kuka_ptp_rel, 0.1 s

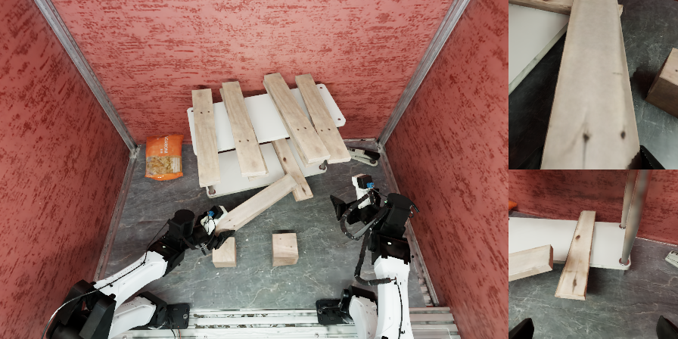R joints -19 49 40 -18 -36 -16, 301 -303 252, 86 33 -38, 35 -94 -2, 91. L joints -28 70 24 14 24 13, 262 83 130, 48 -74 -48, -83 -56 2, 65. Camera -99 -18 1005, 56 0 -83, -3 -100 -2

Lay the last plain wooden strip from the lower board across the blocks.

R: PTP_REL {A1 -0.15, A2 0.14, A3 -1.95, A4 2.62, A5 -0.36, A6 0.30}
R: GRIP(92.6)
L: PTP_REL {A1 1.77, A2 -0.01, A3 0.40, A4 -3.65, A5 4.91, A6 4.23}
L: GRIP(46.6)
